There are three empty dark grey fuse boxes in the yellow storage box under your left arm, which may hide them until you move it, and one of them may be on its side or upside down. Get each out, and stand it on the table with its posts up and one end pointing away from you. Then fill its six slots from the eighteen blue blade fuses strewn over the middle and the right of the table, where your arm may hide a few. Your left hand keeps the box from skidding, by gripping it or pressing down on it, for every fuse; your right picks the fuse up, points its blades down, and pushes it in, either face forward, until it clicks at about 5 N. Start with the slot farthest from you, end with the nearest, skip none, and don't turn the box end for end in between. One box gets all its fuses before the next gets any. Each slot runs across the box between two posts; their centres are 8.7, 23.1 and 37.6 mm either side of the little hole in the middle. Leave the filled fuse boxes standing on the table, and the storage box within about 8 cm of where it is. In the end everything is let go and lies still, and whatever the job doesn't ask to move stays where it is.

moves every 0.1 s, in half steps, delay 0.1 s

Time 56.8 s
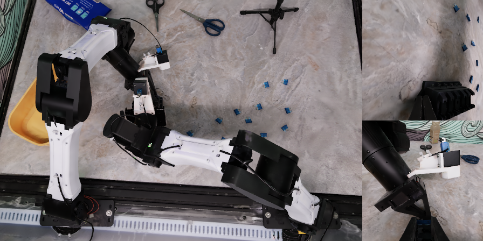C572 R475689335497539592600500503017 L477708342558570458510443419000

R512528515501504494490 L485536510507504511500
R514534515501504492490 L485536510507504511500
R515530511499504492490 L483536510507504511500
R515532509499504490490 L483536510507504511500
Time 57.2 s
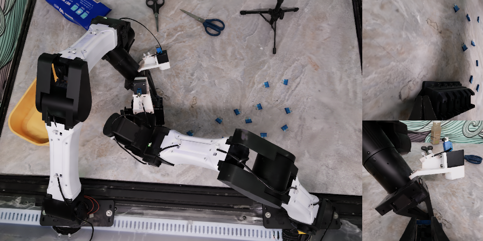C572 R474691337497538593600502503017 L477708342558570458510443419000

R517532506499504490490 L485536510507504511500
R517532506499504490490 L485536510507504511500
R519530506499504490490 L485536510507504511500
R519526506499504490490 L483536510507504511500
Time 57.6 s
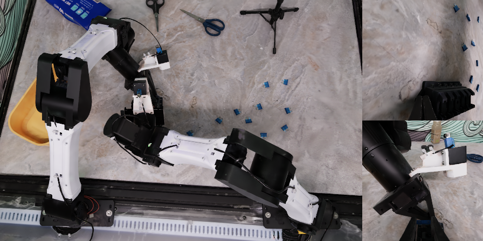C572 R473692337497538593600502503017 L477708342558570458510443419000

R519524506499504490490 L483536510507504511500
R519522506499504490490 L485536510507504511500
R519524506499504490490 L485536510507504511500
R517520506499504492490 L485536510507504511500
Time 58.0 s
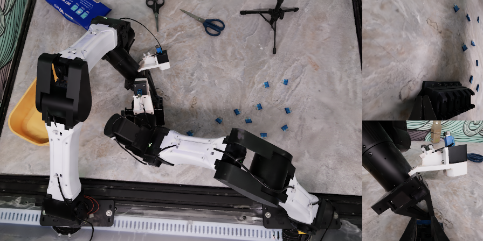C572 R474693337497538592600501503017 L477708342558570458510443419000

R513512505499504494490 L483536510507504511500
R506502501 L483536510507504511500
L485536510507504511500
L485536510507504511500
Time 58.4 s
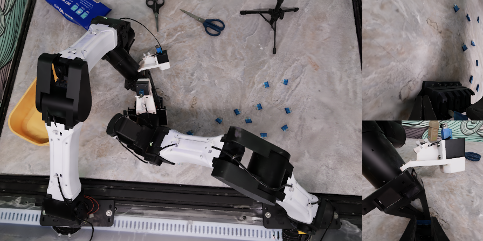C572 R476695338500538592600498501017 L477708342558570458510443419000

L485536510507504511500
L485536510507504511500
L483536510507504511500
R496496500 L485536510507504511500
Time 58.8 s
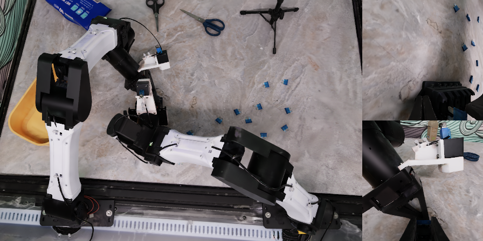C572 R476695338501538592600497501017 L477708342558570458510443419000

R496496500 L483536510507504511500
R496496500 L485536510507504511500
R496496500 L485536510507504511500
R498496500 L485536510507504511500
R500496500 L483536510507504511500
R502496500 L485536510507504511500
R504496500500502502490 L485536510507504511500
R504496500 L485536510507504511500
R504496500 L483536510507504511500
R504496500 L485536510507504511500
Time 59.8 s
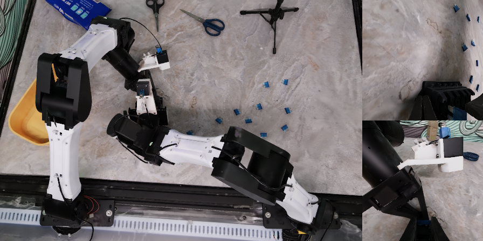C572 R476696338501539592600497500017 L477708342558570458510443419000

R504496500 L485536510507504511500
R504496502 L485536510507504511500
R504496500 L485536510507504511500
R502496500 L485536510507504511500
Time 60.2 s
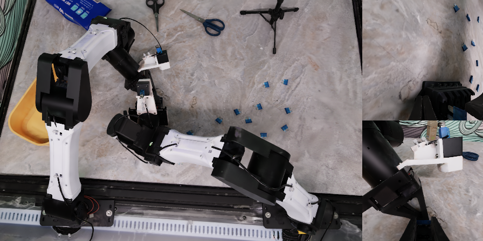C572 R477696338501539592600497500017 L477708342558570458510443419000

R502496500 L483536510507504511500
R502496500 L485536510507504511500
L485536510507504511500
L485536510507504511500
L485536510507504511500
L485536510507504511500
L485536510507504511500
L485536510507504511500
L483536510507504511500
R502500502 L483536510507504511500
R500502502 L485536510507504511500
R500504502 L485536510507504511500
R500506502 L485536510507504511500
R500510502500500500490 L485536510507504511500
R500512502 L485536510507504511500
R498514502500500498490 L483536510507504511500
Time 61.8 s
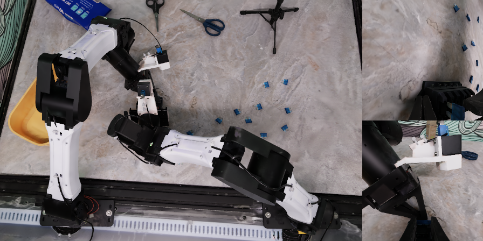C572 R477696337502539592600497500017 L477708342558570458510443419000

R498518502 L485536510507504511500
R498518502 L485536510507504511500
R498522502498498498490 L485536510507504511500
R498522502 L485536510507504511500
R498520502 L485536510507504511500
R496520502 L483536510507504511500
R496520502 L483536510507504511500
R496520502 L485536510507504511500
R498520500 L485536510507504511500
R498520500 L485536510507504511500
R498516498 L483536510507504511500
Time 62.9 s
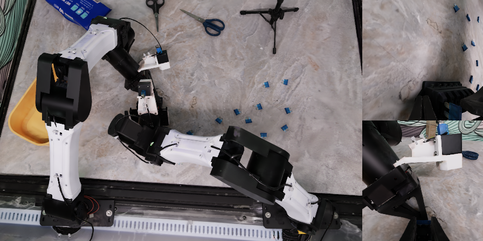C572 R477697338501538592600497499017 L477708342558570458510443419000

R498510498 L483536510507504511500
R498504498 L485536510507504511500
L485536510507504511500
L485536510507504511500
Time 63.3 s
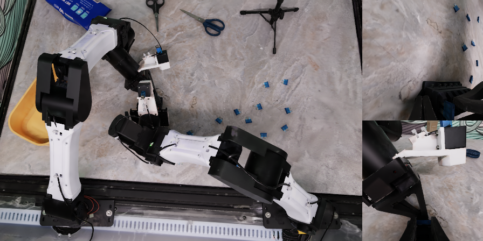C572 R477698338501539592600496500017 L477708342558570458510443419000

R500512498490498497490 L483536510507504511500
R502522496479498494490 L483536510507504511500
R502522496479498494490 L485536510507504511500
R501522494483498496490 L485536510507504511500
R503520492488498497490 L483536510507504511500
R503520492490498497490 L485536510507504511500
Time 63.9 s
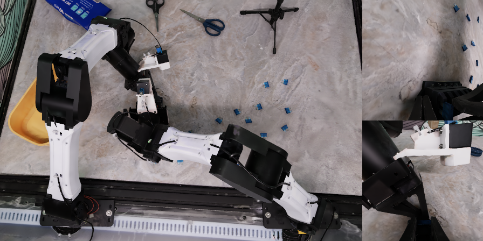C572 R477699338501543590600495501017 L477708342558570458510443419000

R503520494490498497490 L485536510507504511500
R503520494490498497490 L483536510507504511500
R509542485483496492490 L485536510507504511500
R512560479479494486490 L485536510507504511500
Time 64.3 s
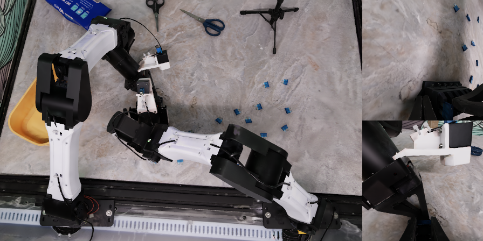C572 R477699338501544590600495501017 L477708342558570458510443419000

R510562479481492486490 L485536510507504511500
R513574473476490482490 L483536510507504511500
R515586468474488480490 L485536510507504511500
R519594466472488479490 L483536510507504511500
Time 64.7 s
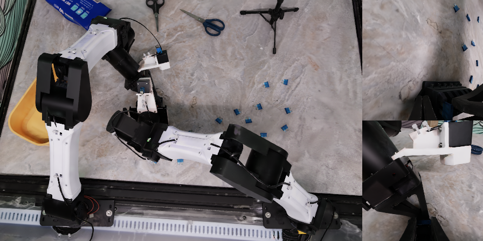C572 R477699338501545589600496500017 L477708342558570458510443419000

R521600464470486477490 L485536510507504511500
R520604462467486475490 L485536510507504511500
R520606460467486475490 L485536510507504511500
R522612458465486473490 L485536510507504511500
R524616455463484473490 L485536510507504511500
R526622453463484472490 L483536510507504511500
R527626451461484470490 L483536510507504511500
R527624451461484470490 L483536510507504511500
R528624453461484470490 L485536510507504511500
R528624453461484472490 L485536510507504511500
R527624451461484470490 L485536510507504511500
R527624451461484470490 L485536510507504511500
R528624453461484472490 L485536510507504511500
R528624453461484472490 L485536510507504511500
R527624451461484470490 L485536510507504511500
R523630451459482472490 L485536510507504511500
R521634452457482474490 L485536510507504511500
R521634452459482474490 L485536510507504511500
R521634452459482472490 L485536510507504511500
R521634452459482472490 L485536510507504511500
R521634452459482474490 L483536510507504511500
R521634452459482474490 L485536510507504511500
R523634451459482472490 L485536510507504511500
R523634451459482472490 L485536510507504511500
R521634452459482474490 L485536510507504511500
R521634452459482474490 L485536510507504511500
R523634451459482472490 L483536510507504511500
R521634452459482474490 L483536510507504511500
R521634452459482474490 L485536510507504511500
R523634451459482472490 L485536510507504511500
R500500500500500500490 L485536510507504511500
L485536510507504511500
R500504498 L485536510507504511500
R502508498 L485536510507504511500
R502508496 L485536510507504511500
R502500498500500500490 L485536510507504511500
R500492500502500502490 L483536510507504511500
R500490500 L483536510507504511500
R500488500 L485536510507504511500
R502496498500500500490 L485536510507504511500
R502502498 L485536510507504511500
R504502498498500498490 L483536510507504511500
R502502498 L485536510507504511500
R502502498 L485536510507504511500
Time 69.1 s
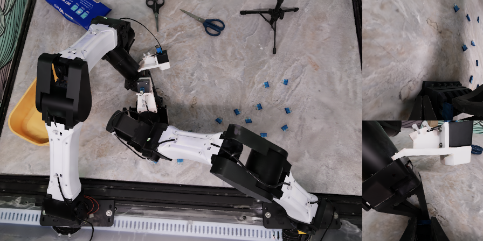C572 R477699338502545589600496500017 L477708342558570458510443419000

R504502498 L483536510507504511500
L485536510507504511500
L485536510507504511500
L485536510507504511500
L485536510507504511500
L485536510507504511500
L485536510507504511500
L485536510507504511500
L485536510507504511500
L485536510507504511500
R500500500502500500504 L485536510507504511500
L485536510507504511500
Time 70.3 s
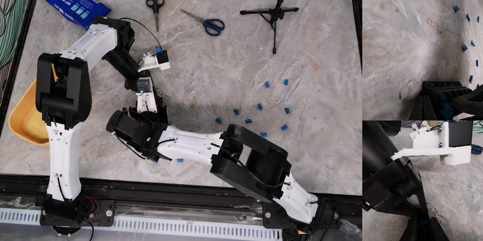C572 R477699338502546589600496500017 L477708342558570458510443419000

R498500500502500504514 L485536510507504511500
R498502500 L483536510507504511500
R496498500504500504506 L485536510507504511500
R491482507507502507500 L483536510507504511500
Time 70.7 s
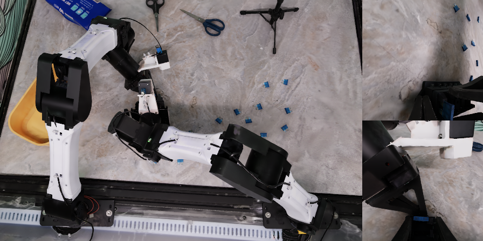C572 R477701337502547588600494501029 L477708342558570458510443419000

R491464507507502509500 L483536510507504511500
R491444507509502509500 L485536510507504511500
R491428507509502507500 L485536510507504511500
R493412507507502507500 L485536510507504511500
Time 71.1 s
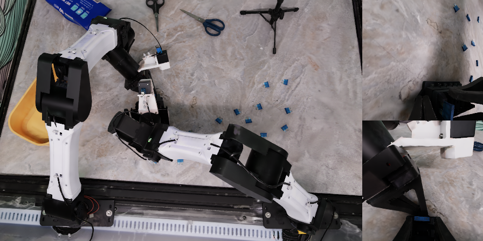C572 R477701337501548588600495501027 L477708342558570458510443419000

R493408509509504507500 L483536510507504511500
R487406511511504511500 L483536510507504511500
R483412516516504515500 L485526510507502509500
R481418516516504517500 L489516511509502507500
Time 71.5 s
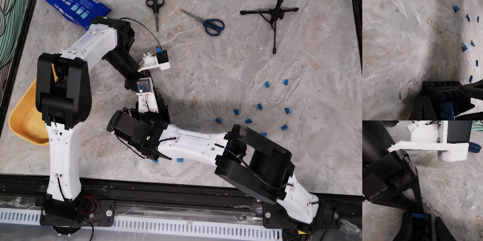C572 R479698336503551586599489502027 L477708342558570458510443419000

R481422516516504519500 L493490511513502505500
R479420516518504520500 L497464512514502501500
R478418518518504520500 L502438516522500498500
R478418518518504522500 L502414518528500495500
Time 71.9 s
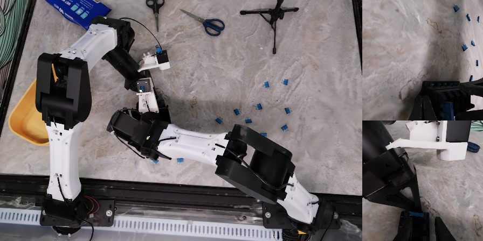C572 R479698336504551586599488503027 L476708342557570458510443418000

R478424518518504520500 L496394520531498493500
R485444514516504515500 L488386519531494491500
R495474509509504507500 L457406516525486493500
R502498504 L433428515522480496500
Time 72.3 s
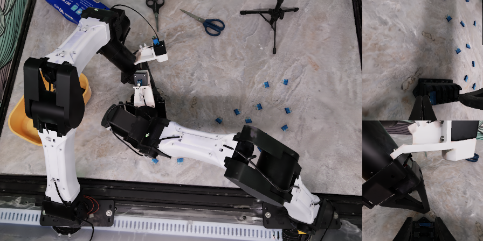C572 R476688338500546589600498501027 L475697345559574468510454412000

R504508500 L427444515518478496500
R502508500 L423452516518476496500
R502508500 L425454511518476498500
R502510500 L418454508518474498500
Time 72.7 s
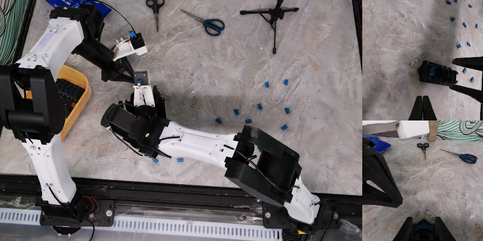C572 R476687338501545590600498500027 L463691347563574479521457412000

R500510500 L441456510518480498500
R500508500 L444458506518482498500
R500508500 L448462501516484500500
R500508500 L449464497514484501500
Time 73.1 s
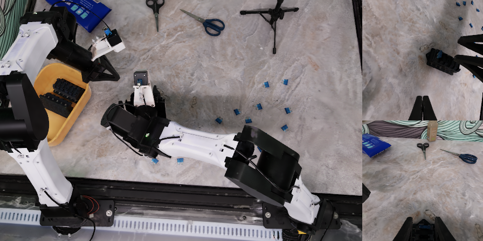C572 R476687338501544590600498500027 L451689347565575489532460414000

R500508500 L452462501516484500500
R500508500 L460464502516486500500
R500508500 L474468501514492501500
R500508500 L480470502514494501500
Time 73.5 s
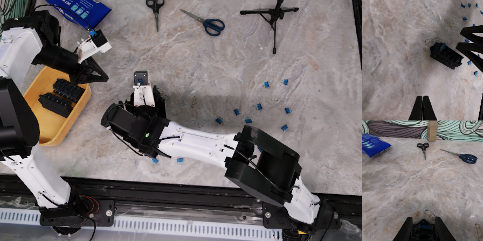C572 R476687338501544590600498500027 L443687346566575496539462416000

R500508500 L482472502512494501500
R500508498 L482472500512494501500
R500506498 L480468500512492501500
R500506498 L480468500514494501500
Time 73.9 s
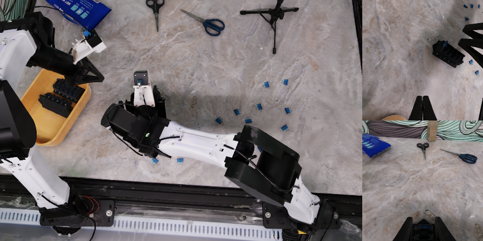C572 R476688338501545590600498500027 L441687346566575499541463417000

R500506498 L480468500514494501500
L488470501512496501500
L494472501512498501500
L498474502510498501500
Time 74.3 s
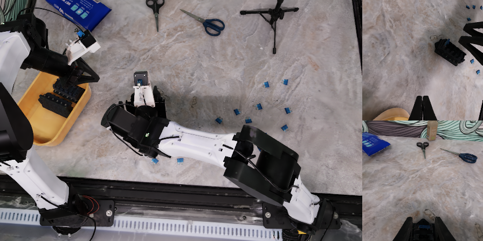C572 R476688338501545589600498500027 L438686346566575502544464418000

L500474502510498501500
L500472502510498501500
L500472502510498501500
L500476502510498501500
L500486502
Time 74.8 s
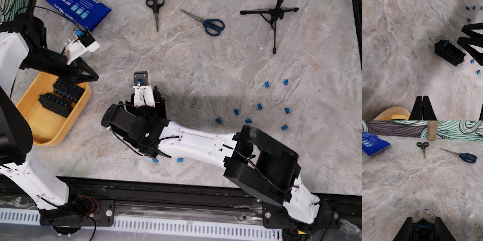C572 R476688338501545589600497500027 L438684346565576504544467417000

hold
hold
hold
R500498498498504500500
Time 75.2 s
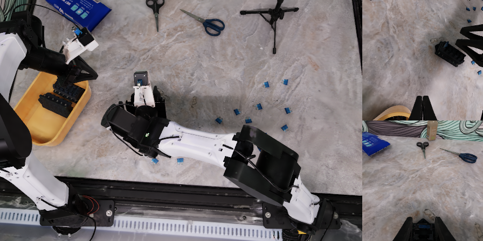C572 R476688338501545589600497500027 L438682346565576507545469416000

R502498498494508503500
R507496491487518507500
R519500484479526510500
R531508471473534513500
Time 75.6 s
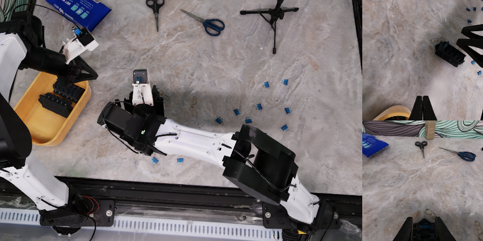C572 R475687339504547588600500495027 L438683346565576507545469416000

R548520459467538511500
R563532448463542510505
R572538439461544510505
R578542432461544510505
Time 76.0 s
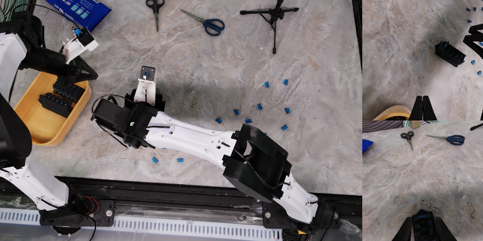C572 R479686335514560579597507477030 L438683346565576507545469416000

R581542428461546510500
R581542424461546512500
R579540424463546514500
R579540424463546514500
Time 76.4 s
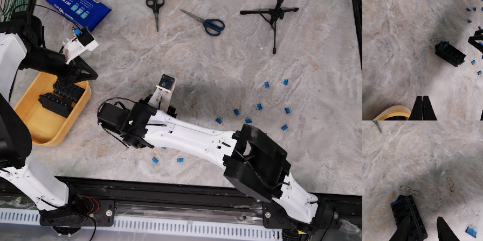C572 R488693326524574563590508456033 L438683346565576507545469416000

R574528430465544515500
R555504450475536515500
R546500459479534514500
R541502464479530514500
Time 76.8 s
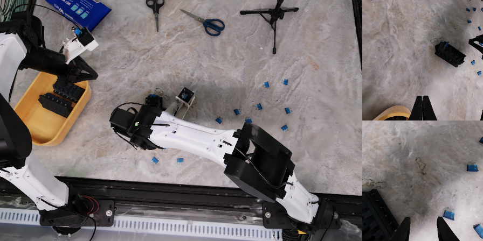C572 R496701317530584545579504439033 L438683346565576507545469416000

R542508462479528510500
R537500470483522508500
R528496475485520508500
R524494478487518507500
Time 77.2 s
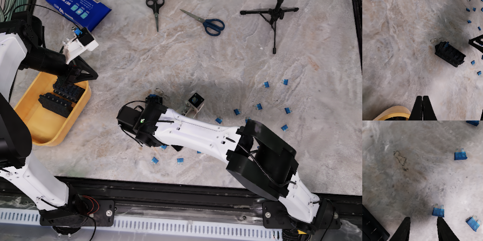C572 R499705314531589534571502430033 L438683346565576506545469416000

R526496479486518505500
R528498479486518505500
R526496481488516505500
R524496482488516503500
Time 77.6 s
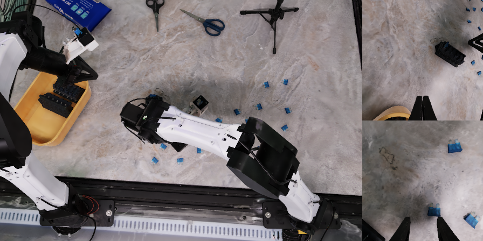C572 R501707312530591527565500424033 L438683346565576506545468416000

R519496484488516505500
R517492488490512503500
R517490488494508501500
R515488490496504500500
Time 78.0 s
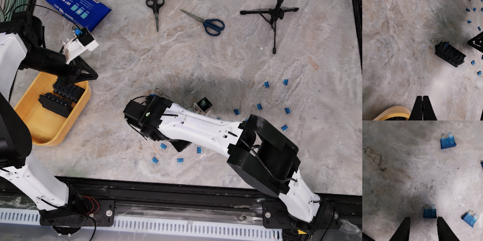C572 R501708311529593521561499421033 L438683346565576506545468416000

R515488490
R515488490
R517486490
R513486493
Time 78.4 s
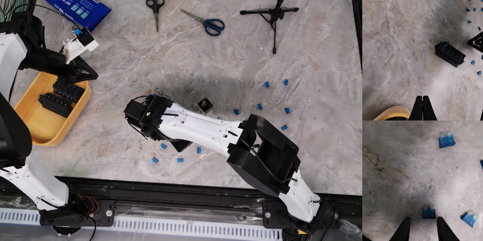C572 R502708311529593520560498420033 L438683346565576506545468416000

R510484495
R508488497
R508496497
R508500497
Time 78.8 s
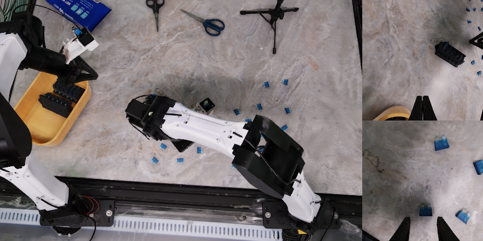C572 R503706310529594520560499420033 L438683346565576506545468416000

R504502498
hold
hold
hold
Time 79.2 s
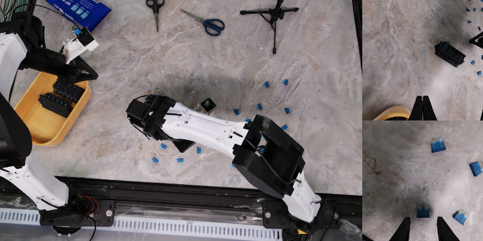C572 R503706310530594519560498420033 L438683346565576506545468416000

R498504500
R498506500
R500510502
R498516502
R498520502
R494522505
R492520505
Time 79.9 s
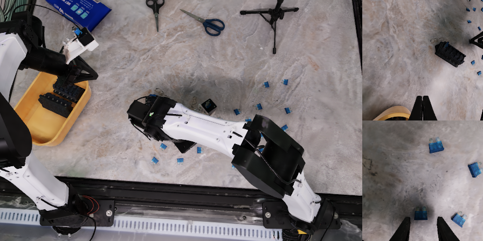C572 R504707309531593519560497420033 L438683346565576506545468416000

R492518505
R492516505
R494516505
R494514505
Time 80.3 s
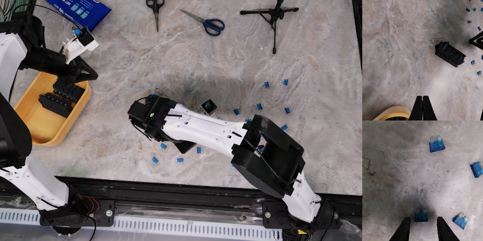C572 R504708309530593519560497420033 L438683346565576506545468416000

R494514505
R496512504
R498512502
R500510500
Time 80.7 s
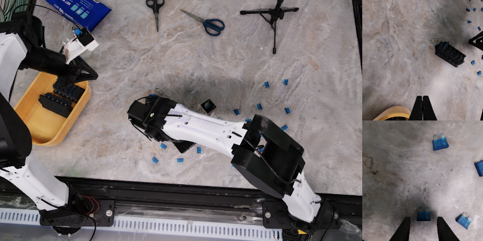C572 R503708310529594520560499420033 L438683346565576506545468416000

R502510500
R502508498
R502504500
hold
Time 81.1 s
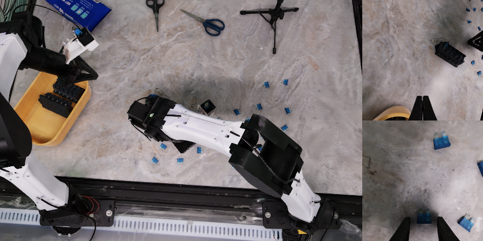C572 R503710310529594519559498420033 L438683346565576506545468416000

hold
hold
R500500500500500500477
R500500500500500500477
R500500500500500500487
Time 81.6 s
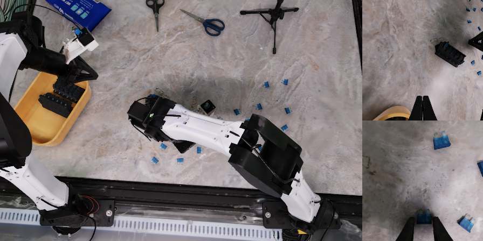C572 R503710310529594519559498420020 L438683346565576506545468416000

R500500500500500500493
R500500500500500500493
R500500500500500500494
R500494500500500500504
R500488500500500500490
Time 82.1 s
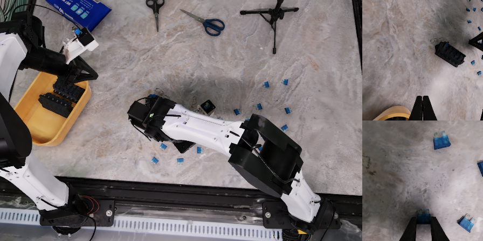C572 R503710310529594519559498420017 L438683346565576506545468416000

R512472499
R524458496500500500504
R551450491500504500500
R573442487502506502500
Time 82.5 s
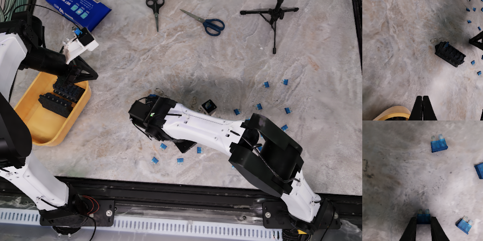C572 R505709310531593518559497419017 L438683346565576506545468416000

R573440487502506504490
R573446489505508506490
R573456487505510506504
R581464484505512506500
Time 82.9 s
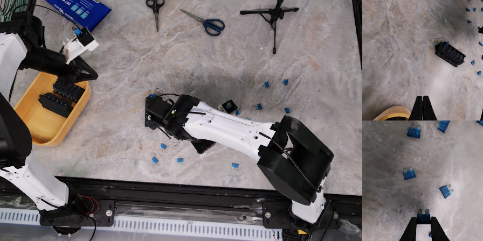C572 R518704307532593516554496416017 L438683346565576506545468416000

R552470493507508507500
R548472495509510509490
R554474495509512509490
R573474491509514507504
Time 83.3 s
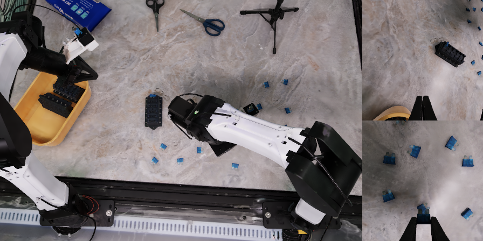C572 R530701305533593514549496413017 L438683346565576506545468416000

R550474497509510507500
R550476497511510507500
R558480494511510507490
R579480490509514505490
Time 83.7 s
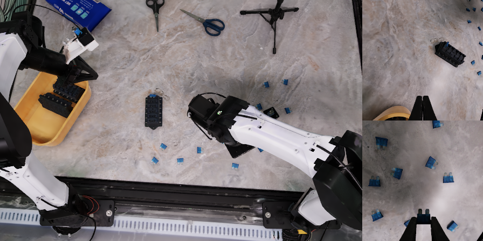C572 R540700303533594513542498409017 L438683346565576506545468416000

R554478499511510505504
R552482499511508505500
R562488494508508503500
R581490490508512503490
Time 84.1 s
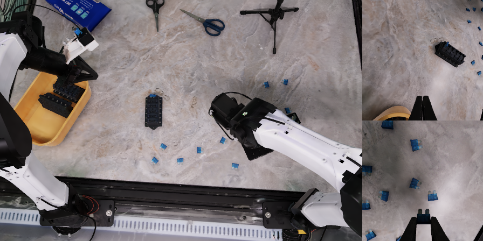C572 R551699301532594511533500406017 L438683346565576506545468416000

R556486498508506503490
R552494501510508503504
R558502498510510503500
R570506495510516501500
